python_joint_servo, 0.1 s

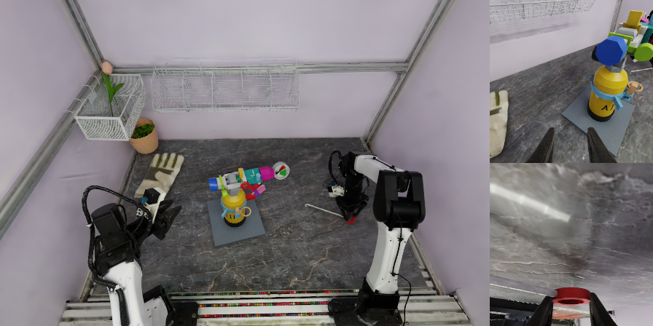R joints -4 124 90 -78 8 -28, 311 -346 35, -39 -11 -91, 41 -91 -7, 37. L joints 29 44 31 -23 59 32, 255 272 231, 76 -58 -29, -61 -79 -1, 30. Camera -110 67 878, 63 -2 -77, -2 -100 0
right.servo_j([-0.068, 2.166, 1.563, -1.356, 0.140, -0.489])
right.gripper.move(0.037)
left.servo_j([0.499, 0.763, 0.549, -0.394, 1.037, 0.555])
left.gripper.move(0.030)

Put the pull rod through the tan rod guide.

right.servo_j([-0.068, 2.123, 1.576, -1.379, 0.139, -0.490])
right.gripper.move(0.000)
